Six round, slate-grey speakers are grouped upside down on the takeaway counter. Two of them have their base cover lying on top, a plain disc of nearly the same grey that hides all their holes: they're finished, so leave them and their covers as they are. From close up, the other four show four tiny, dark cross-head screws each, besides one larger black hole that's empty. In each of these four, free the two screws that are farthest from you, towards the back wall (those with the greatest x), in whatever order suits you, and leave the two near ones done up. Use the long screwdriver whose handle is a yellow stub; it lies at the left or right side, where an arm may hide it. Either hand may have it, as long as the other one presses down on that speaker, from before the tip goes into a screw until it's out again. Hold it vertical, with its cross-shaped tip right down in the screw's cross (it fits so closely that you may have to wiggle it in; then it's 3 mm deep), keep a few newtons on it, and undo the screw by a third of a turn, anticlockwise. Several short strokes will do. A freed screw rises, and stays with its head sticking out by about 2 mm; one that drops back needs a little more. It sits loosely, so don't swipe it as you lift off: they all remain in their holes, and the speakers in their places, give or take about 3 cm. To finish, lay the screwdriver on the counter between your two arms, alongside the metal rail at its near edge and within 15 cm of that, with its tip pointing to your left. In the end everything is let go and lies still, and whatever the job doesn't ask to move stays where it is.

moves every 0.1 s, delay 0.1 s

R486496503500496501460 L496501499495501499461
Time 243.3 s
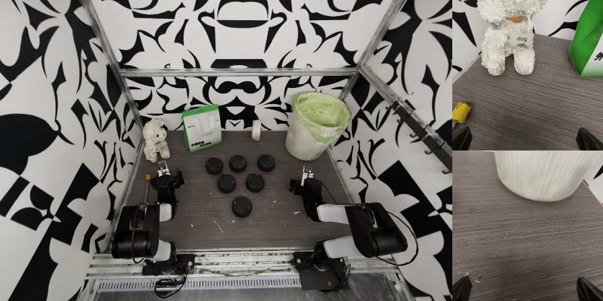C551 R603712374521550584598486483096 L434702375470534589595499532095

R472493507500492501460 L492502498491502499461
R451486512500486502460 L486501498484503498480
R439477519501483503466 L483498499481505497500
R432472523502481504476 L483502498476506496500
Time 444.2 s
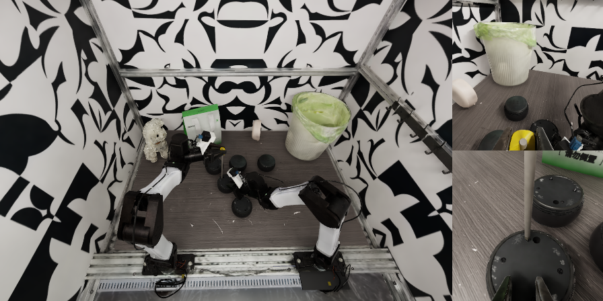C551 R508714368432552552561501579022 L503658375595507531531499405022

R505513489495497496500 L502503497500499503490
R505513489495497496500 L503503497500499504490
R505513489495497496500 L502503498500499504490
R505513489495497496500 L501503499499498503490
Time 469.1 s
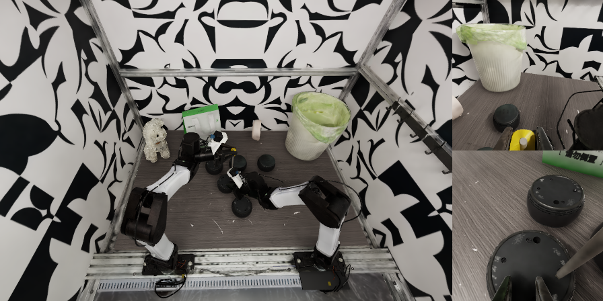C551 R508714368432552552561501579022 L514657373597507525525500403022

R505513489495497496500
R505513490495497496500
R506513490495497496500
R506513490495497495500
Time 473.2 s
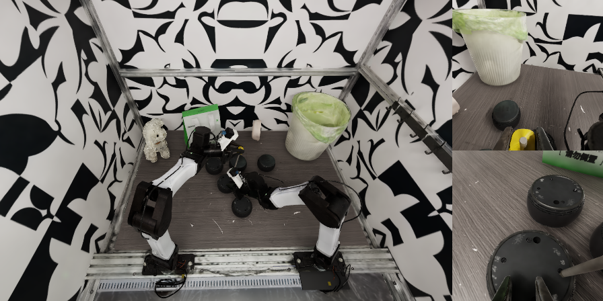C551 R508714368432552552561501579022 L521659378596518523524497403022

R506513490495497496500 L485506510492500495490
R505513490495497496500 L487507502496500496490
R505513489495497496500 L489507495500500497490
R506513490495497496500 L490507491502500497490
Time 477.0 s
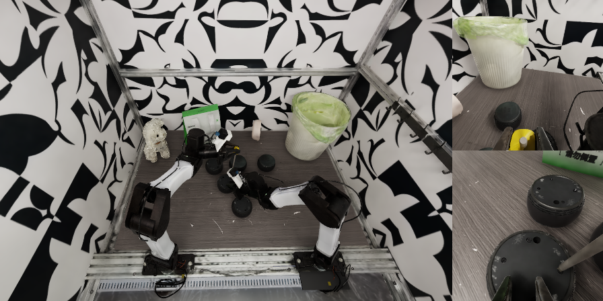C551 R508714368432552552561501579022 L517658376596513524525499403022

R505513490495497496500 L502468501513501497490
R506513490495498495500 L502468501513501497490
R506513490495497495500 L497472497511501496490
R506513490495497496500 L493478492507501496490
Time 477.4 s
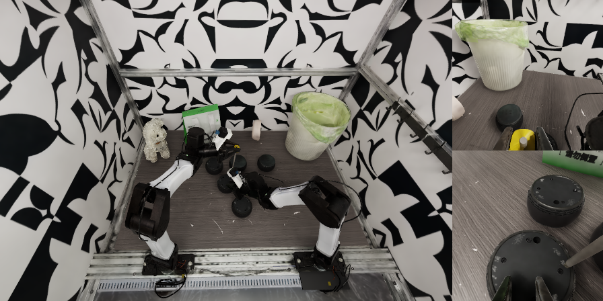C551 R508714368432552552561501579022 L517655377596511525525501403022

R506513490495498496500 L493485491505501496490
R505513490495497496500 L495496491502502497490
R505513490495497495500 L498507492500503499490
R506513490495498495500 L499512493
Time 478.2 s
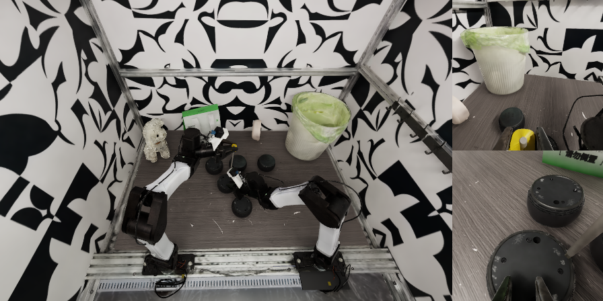C551 R508714368432552552561501579022 L514654375596508526526502403022

R506513490495498496500 L500506495
R506513490495498496500 L501503495
R506513490495497496500 L501502496
R506513490495497496500 L501503495
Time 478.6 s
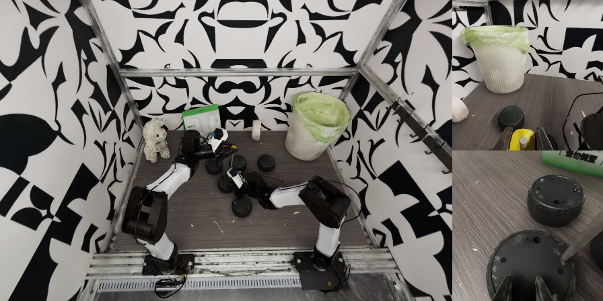C551 R508714368432552552561501579022 L514655375596508526526502404022

R505513489495497496500 L501504495
R505513490495497496500 L501504496
R506513490495498495500 L501502498
R506513490495498496500
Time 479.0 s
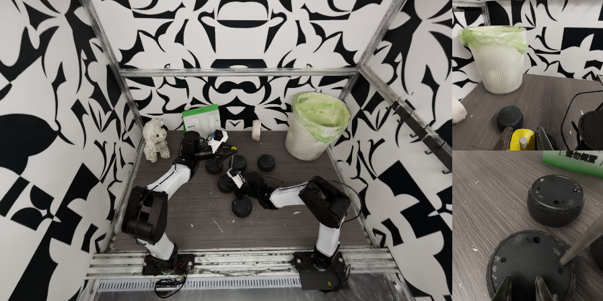C551 R508714368432552552561501579022 L514656374597507525525503403022

R506513490495497496500
R505513490495497495500
R506513490495497496500 L500502500
R506513490495498496500 L500502500
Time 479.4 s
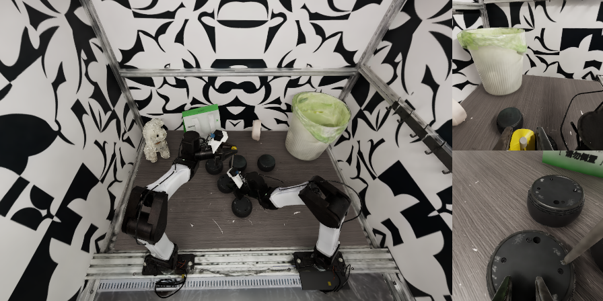C551 R508714368432552552561501579022 L514656374597507524524503403022

R505513490495497495500 L500502500
R506513490495497495500
R506513490495497496500
R505513490495497496500
R506513490495498495500
R506513490495498495500 L505503506496500502490
R506513490495497496500 L510505511493500503490
R506513490495497496500 L511505510493500503490
R506513490495498495500 L510505507496499502490
R506513490495498495500 L508503502
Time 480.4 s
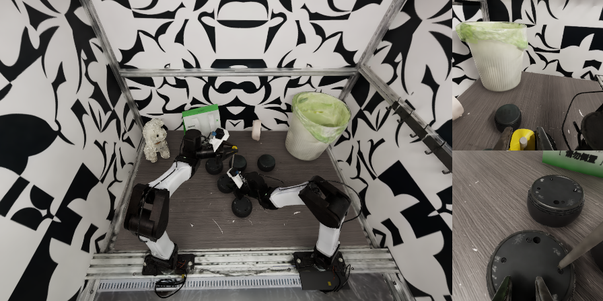C551 R508714368432552552561501579022 L516657376597510524524498403022

R506513490495497495500 L506501502
R506513490495497496500 L504501503
R506513490495498496500 L503501503
R506513489495497495500 L503501503
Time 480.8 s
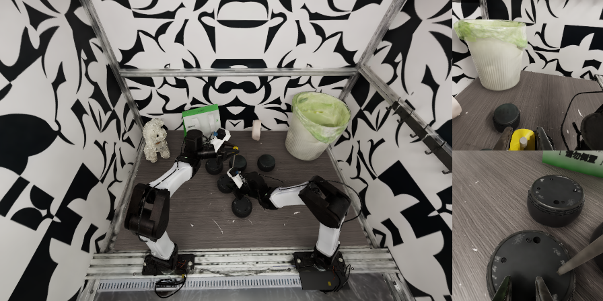C551 R508714368432552552561501579022 L516658376597510524524498403022

R505513489495497495500 L503500503
R506513490495497496500 L503502502
R506513490495498496500 L502503502
R505513490495497496500 L501509502497500501490
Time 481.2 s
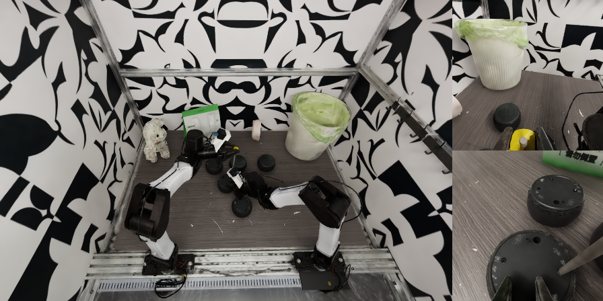C551 R508714368432552552561501579022 L517658376596511525525498403022

R506513490495497495500 L501514502494500502490
R506513490495498495500 L504513504493500503490
R506513490495498496500 L506511508491500503490
R506513490495498496500 L498508510492500499490
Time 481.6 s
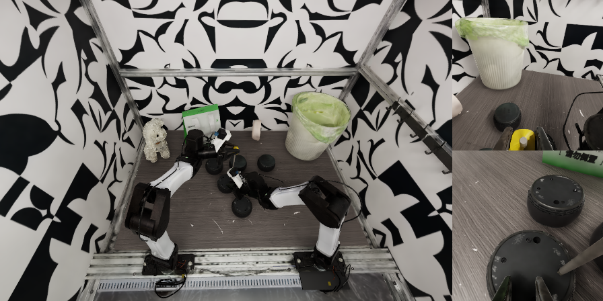C551 R508714368432552552561501579022 L517658377596512525525496403022

R506513490495497495500 L488506510494500494490
R506513490495497495500 L486509498499499495490
R506513490495497496500 L488513486504500497490
R505513490495497496500 L501518480504500504490
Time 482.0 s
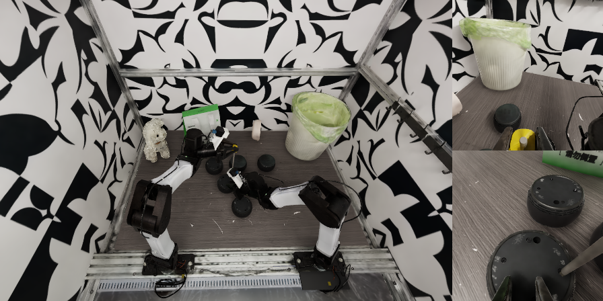C551 R508714368432552552561501579022 L515658378597508525525494404022

R505513490495497496500 L510523481501500511490
R506513490495497495500 L515521493495500513490
R506513490495498495500 L517518503489500513490
R506513490495498496500 L505512516486500506490
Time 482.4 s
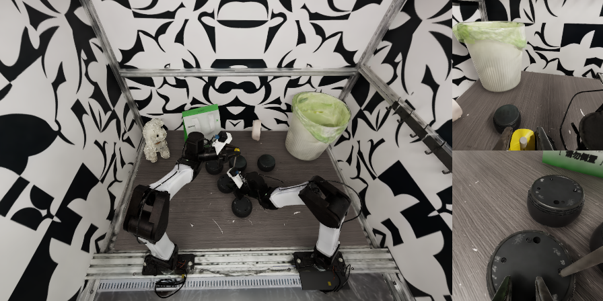C551 R508714368432552552561501579022 L519658375596513525525501403022

R506513490495498496500 L494506524486500498490
R506513490495497496500 L483505515492500493490
R506513490495497495500 L476504506497500490490
R506513490495498495500 L484510489503499494490
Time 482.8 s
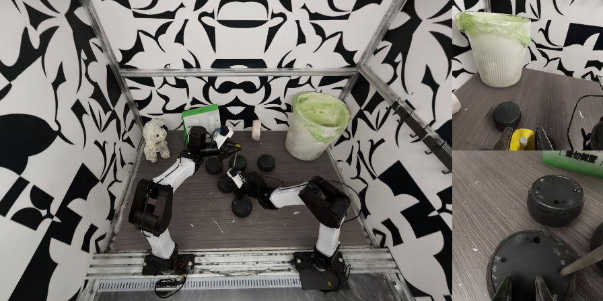C551 R508714368432552552561501579022 L517658380596511524525492404022

R506513490495498496500 L494515478506499499490
R506513490495497496500 L509519477504499507490
R506513490495498495500 L518523482498499513490
R505513490495497495500 L520520495492500513490
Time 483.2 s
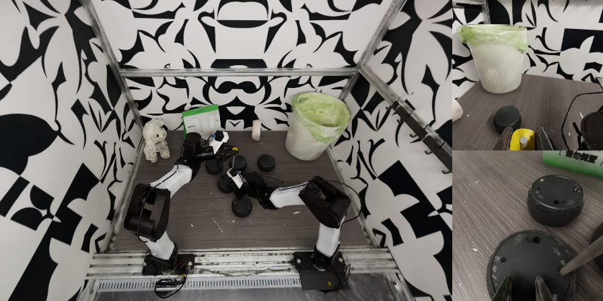C551 R508714368432552552561501579022 L517658375597507525525500403022

R506513490495498496500 L517516506486501510490
R506513490495498496500 L501512515485500504490
R506513490495497496500 L491509516487500499490
R506513490495497495500 L486507513490501496490
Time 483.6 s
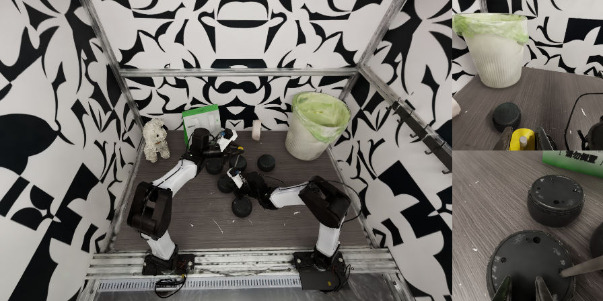C551 R508714368432552552561501579022 L521659377596515525525497403022

R505513490495497495500 L487506510491501496490
R506513490495498495500 L488506503495500496490
R506513490495498496500 L489507497499500497490
R506513490495498496500 L489507493502500498490
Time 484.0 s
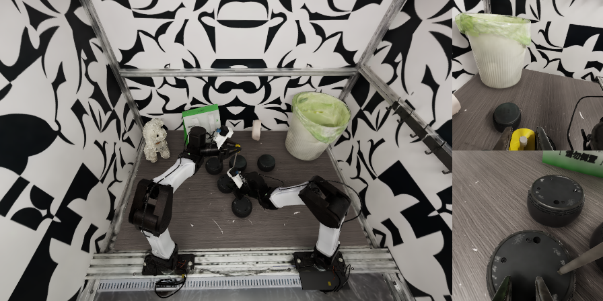C551 R508714368432552552561501579022 L518658380596512524525493404022

R506513490495497495500 L490507491502500499490
R506513490495497496500 L495505492502500501490
R506513490495498495500 L500503493502501502490
R506513490495498495500 L501503494
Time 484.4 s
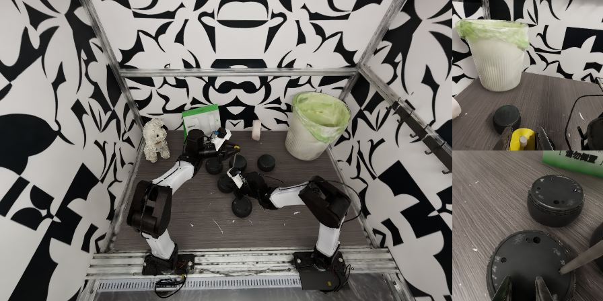C551 R508714368432552552561501579022 L517658378597509524525496403022

R506513490495497496500 L499504495
R506513490495498496500 L498504496
R505513490495497496500 L498504496
R506513490495498495500 L498503497
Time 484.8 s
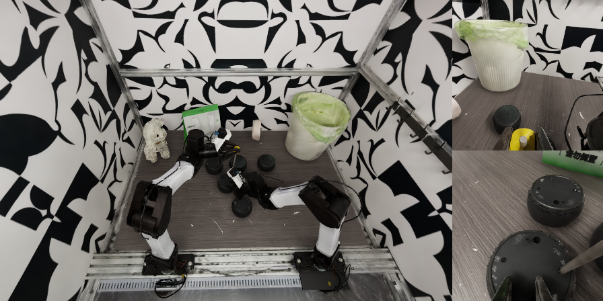C551 R508714368432552552561501579022 L518658377597509524524497403022

R506513490495498496500 L498504497
R506513490495498496500 L498503497
R506513490495497496500 L498503498
R506513490495498496500 L499503498
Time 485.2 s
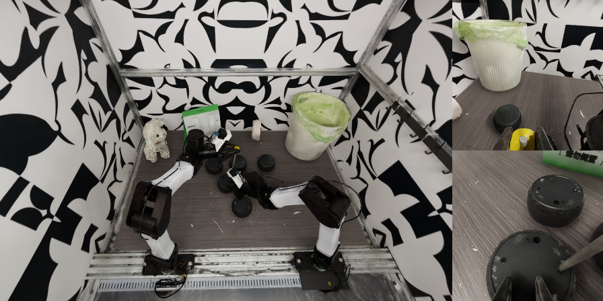C551 R508714368432552552561501579022 L518658377597510524524499403022

R506513490495497495500 L499503499
R506513490495497495500 L499503500
R506513490495498496500 L499503500
R506513490495498496500 L500503500
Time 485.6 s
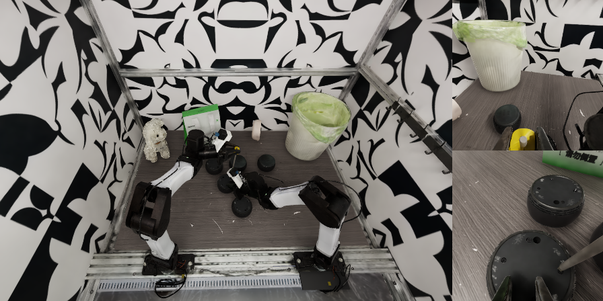C551 R508714368432552552561501579022 L518658376597510524524499403022

R506513490495497495500 L500503500
R506513490495498496500 L500503500
R506513490495498496500 L500503500
R505513490495497496500 L500503500
R506513490495498496500 L500503500
R506513490495498496500 L500503500
R505513490495497496500 L500503500
R506513490495497495500 L500503500
R506513490495498496500 L500503500
R506513490495498496500 L500503500
R506513490495498496500 L500502500
R505513490495497496500 L500502500
R506513490495497496500 L500492501503500499490
R506513490495498496500 L500481502508500498490
R505513490495498496500 L500471502512499497490
R506513490495497495500 L500461503517499496490
R506513490495498496500 L500461503517500496490
R506513490495498495500 L500462503517500496490
R506513490495498496500 L500462502517500496490
R506513490495498496500 L500462502517500496490
R506513490495497495500 L500462502517500496490
R506513490495498495500 L500462502517500496490
R506513490495498496500 L496466498513500496490
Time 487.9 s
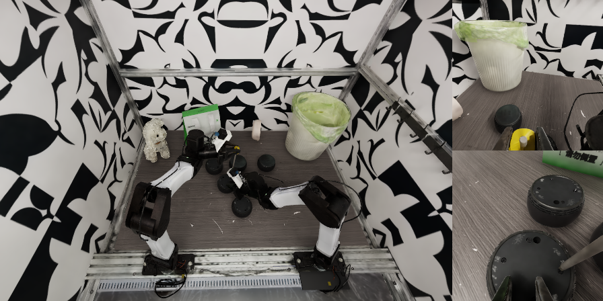C551 R508714368432552552561501579022 L518657377596509525525500403022

R506513490495498495500 L492473493508500496490
R506513490495498496500 L492483492505501497490
R506513490495497496500 L494496494502501498490
R506513490495498496500 L496509496
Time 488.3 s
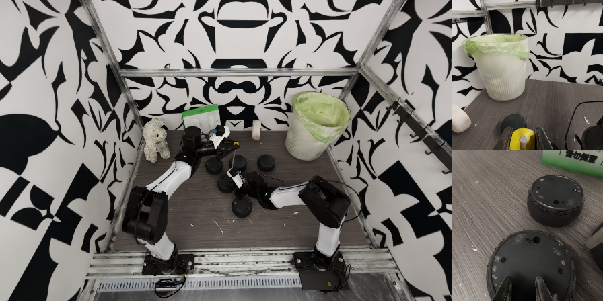C551 R508714368432552552561501579022 L516649376596505526526506404022

R506513490495498495500 L497514496499501499490
R506513490495497495500 L497514496499501499490
R506513490495498496500 L497512496
R505513490495497496500 L497511497500501500490
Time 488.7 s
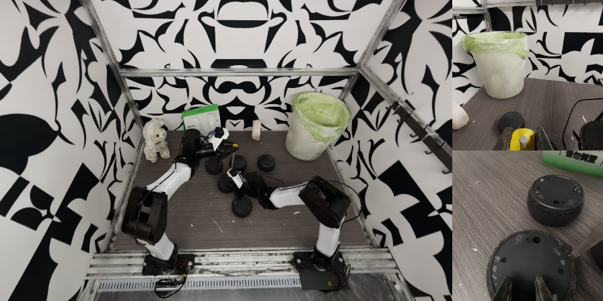C551 R508714368432552552561501579022 L515653375596505526526503403022

R505513490495497496500 L497511497
R506513490495498495500 L497509497
R506513490495498496500 L498508497
R506513490495498496500 L498506497
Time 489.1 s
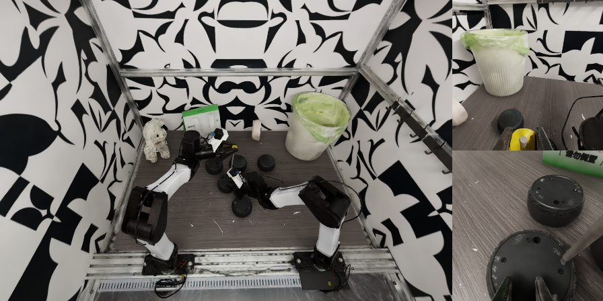C551 R508714368432552552561501579022 L515654375596506526526502404022

R506513490495497496500 L499505497
R506513490495498495500 L499505497
R506513490495498496500 L499505497
R506513490495498496500 L499504498
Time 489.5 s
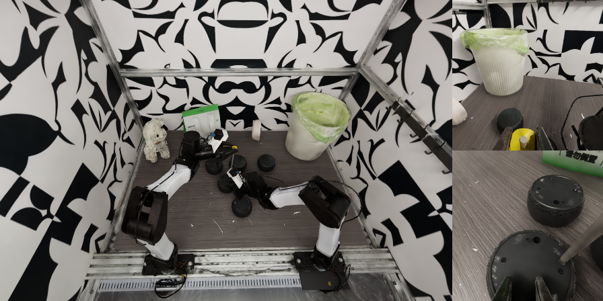C551 R508714368432552552561501579022 L515655374596506526526502403022

R506513490495498495500
R506513490495498496500
R506513490495497495500
R506513490495498496500
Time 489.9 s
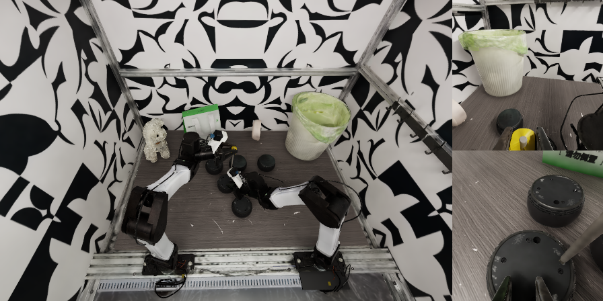C551 R508714368432552552561501579022 L514655374597505525525503403022

R505513490495498496500 L500502500
R506513490495498496500 L500502501
R506513490495498496500 L505504506496500501490
R506513490495498495500 L509505512493500502490
R506513490495498495500 L511507511493500502490
R506513490495497496500 L511507508494500501490
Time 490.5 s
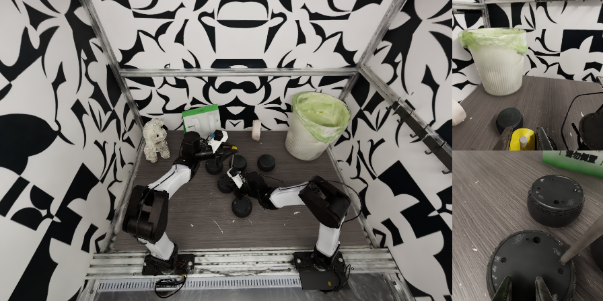C551 R508714368432552552561501579022 L515656376597507525525501403022

R506513490495498496500 L508505503496499501490
R506513490495498496500 L507503502497499500490
R506513490495497495500 L506502503497499500490
R506513490495498496500 L505502503497499500490
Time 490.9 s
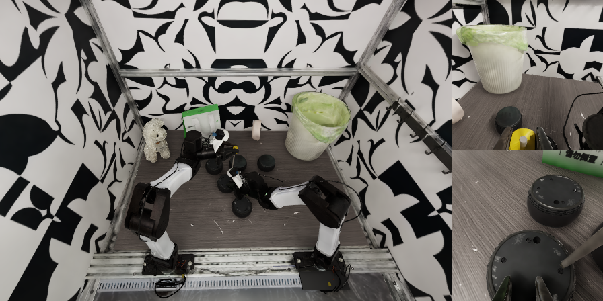C551 R508714368432552552561501579022 L516657376597507524524500403022

R506513490495498496500 L505502503497499500490
R506513490495497495500 L505502503497499500490
R506513490495498496500 L504503503
R506513490495498495500 L503504503
R506513490495498495500 L501508502496499501490
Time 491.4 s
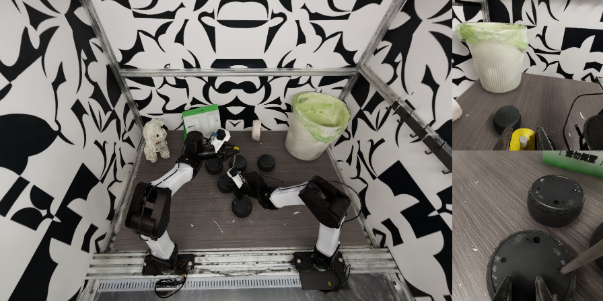C551 R508714368432552552561501579022 L517658376597508525525498403022

R506513490495497496500 L501513502494499502490
R506513490495498496500 L503512505492500503490
R505513490495497495500 L506511508491500504490
R506513490495497495500 L497509509492500499490
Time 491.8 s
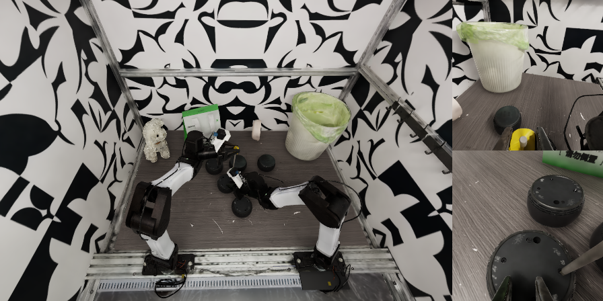C551 R508714368432552552561501579022 L517658378597509525525496403022

R506513490495498496500 L487506508494500495490
R505513490495498496500 L486510496500500495490
R506513490495498495500 L488513484504500497490
R506513490495498495500 L500518479504500505490
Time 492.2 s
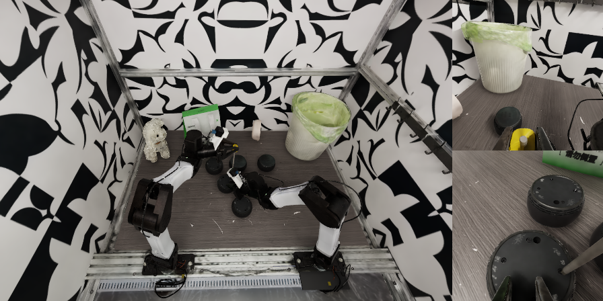C551 R508714368432552552561501579022 L515658378597504526526495404022

R506513490495498496500 L509523480501500511490
R506513490495498496500 L515521492494500513490
R506513490495497496500 L516518502489501513490
R506513490495498496500 L505512515486500506490
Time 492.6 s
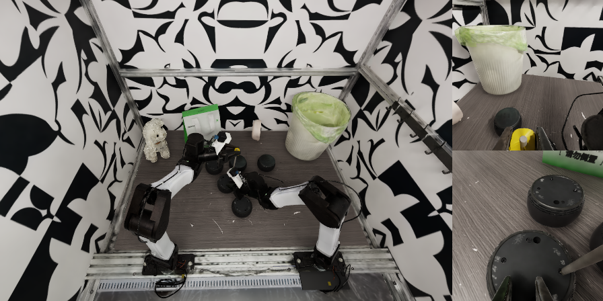C551 R508714368432552552561501579022 L519658375596510525525500403022

R506513490495498496500 L493506522487500499490
R506513490495498495500 L482505513493500493490
R506513490495497495500 L475504505498500490490
R506513490495498496500 L483510489503500494490
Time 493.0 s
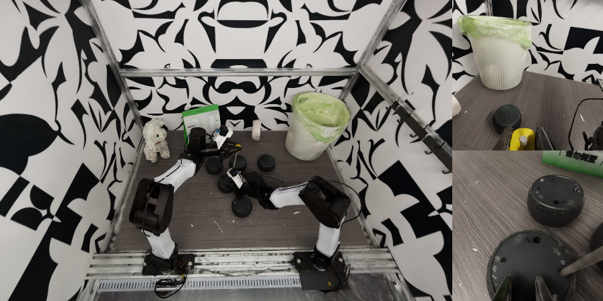C551 R508714368432552552561501579022 L517658380596508525526491404022

R505513490495497496500 L494515477506500500490
R506513490495498496500 L509519476504500508490
R506513490495498496500 L518524480500500514490
R506513490495498495500 L519520493493500513490
